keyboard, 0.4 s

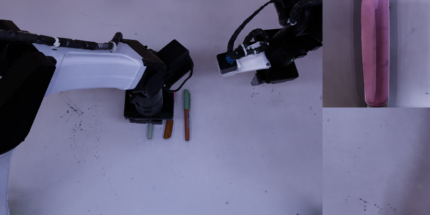R 194 564 442, -23 94 25, -22 -30 93, 37. L -23 678 399, 1 98 20, 100 -1 -4, 10. Camera 695, 0 85 53, 100 0 0

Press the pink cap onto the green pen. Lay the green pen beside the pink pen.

R> x1 L> x10
